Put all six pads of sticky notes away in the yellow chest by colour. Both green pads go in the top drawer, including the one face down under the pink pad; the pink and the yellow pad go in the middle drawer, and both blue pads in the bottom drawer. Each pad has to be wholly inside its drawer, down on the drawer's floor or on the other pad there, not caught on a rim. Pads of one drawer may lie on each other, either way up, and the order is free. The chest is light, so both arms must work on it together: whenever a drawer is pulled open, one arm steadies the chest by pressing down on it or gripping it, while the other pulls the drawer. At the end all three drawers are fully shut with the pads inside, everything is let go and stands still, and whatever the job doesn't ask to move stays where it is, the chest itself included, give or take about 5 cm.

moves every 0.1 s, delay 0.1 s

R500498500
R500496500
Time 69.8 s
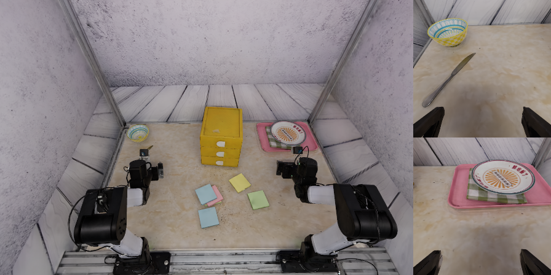C548 R591692385504547588600500495087 L429693385494547588600504505087

R494494498499498500500
R489490497498496500500
R466491491493491500500
R444493485487486500500
R426497479482481499500
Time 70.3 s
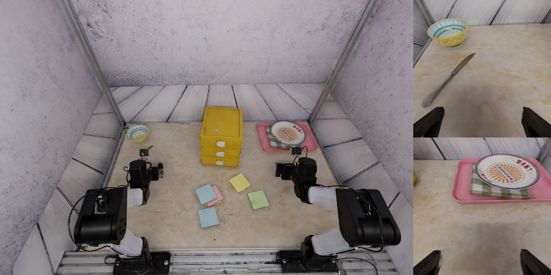C548 R583692382497553585600500504087 L429693385494547588600504505087

R425501474478480497500
R428505470474481495500
R430507466472482493500
R431506464472482491500
R433509462472482488500
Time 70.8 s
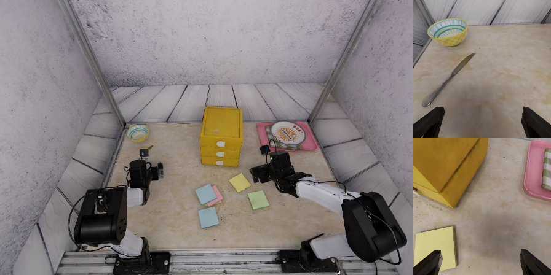C548 R549689373475573564593500536087 L429693385494547588600504505087

R452513469477487489500
R471513478482491490500
R493518486488498493500
R500521493492500495500
R502518497495501497500
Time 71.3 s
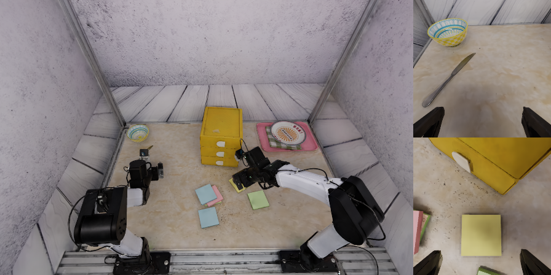C548 R535695366475587544587500550087 L429693385494547588600504505087

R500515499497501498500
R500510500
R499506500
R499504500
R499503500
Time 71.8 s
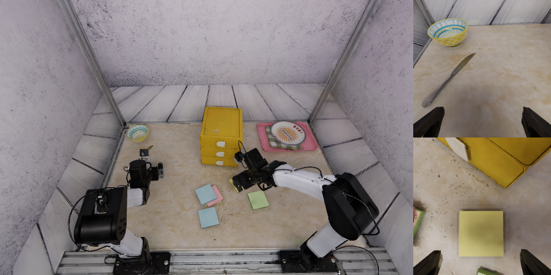C548 R535698365477588541587500550087 L429693385494547588600504505087

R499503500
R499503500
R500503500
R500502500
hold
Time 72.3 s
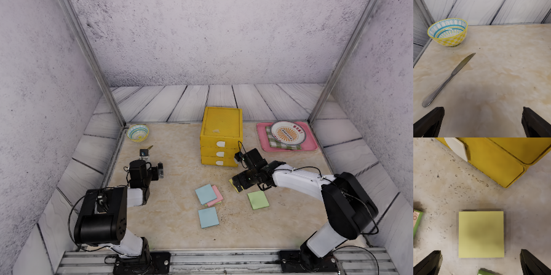C548 R535698365477588541587500549087 L429693385494547588600504505087

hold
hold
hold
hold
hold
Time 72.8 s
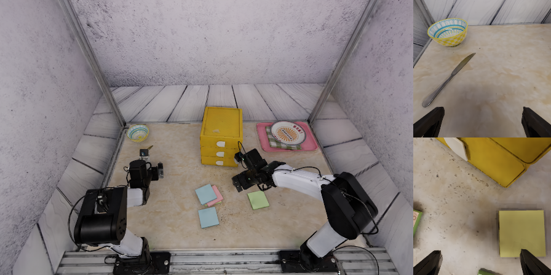C548 R535698365477588541587500549087 L429693385494547588600504505087

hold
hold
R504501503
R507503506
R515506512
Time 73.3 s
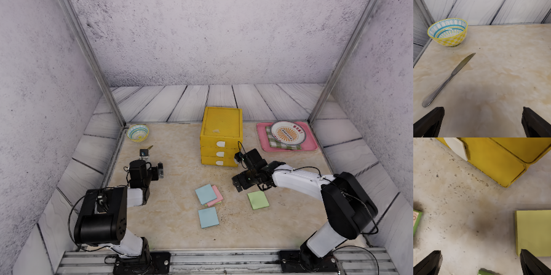C548 R535699365477588541587500549087 L429693385494547588600504505087

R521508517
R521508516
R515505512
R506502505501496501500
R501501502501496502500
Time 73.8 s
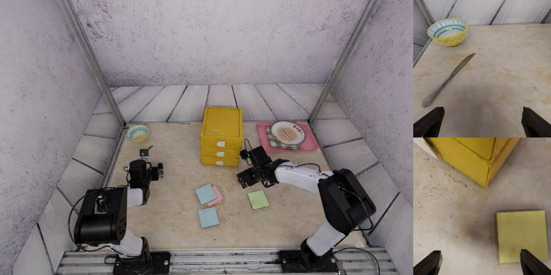C548 R542701371479588542588498547087 L429693385494547588600504505087

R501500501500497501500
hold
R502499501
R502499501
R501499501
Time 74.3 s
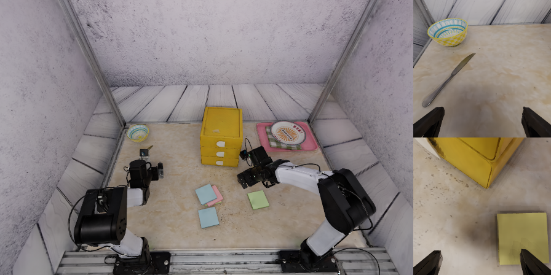C548 R542702371478588542588499548087 L429693385494547588600504505087

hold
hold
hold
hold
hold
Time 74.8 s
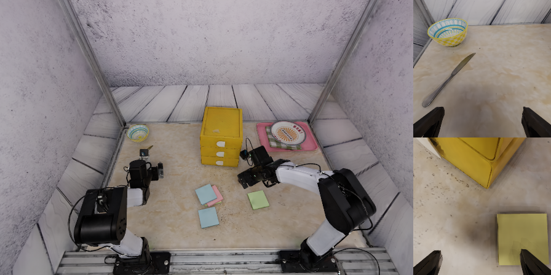C548 R542702371477588541587499549087 L429693385494547588600504505087

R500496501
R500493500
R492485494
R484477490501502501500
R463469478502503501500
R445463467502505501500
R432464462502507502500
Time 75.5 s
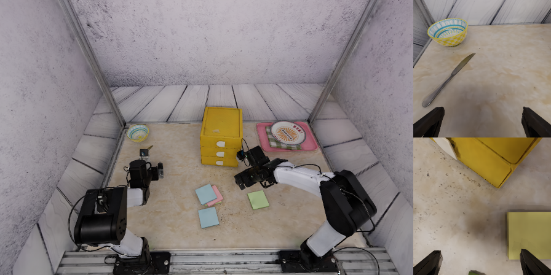C548 R532697365476589540586500552087 L429693385494547588600504505087

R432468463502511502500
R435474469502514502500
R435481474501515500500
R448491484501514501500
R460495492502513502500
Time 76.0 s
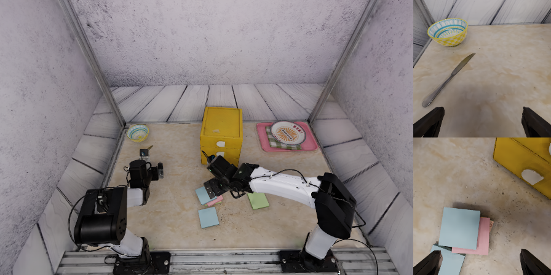C548 R498685351473586543587503549087 L429693385494547588600504505087

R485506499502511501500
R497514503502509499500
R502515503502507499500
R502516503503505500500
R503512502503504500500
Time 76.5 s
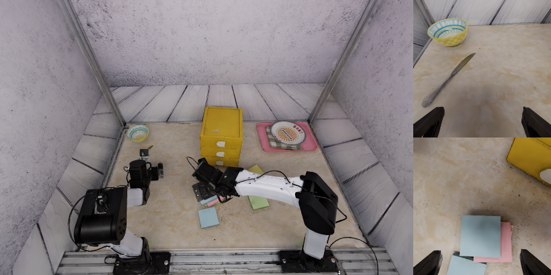C548 R494689351475586545590503543087 L429693385494547588600504505087

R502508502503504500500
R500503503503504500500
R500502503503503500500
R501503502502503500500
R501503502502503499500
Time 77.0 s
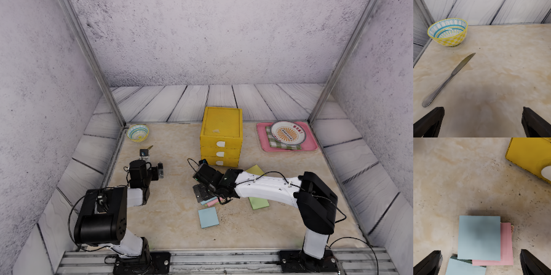C548 R494690351475585546590504542087 L429693385494547588600504505087

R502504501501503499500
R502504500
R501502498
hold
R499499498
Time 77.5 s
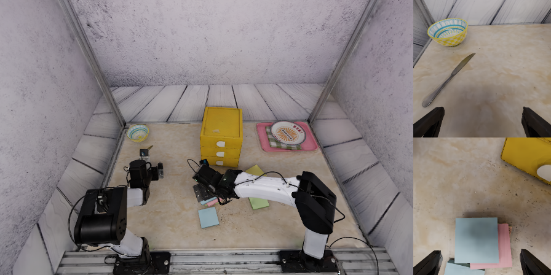C548 R495691352477585547592502540087 L429693385494547588600504505087

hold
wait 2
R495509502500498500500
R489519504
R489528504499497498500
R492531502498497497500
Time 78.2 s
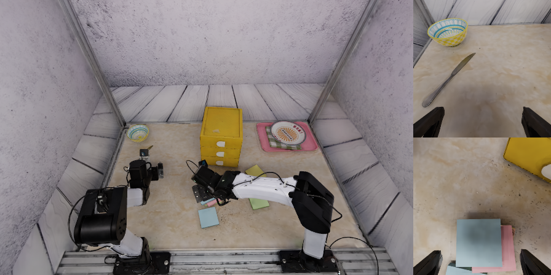C548 R493696352478586547592502540087 L429693385494547588600504505087

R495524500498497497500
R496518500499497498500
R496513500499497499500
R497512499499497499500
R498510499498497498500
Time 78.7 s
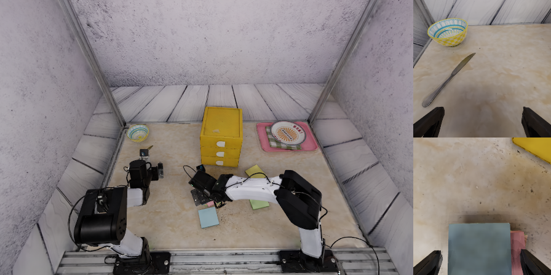C548 R493703353481587546592499540087 L429693385494547588600504505087

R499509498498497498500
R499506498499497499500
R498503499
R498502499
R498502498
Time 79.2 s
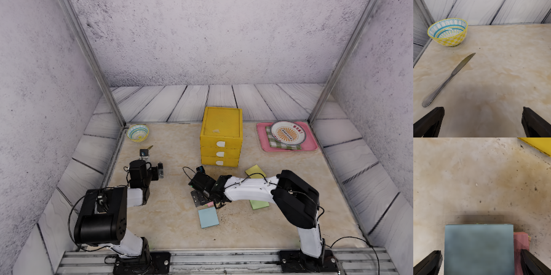C548 R493705353481587545591499541087 L429693385494547588600504505087

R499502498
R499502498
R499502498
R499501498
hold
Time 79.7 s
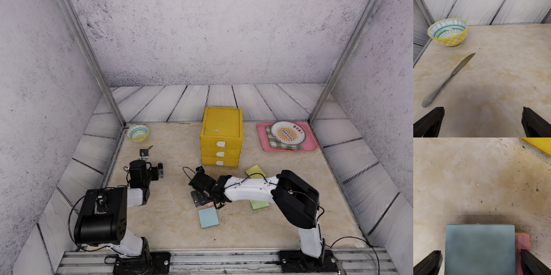C548 R492705352481587545591498542087 L429693385494547588600504505087

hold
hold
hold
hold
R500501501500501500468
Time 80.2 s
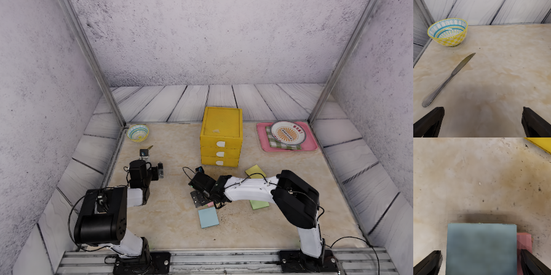C548 R492705352480588544590499543087 L429693385494547588600504505087

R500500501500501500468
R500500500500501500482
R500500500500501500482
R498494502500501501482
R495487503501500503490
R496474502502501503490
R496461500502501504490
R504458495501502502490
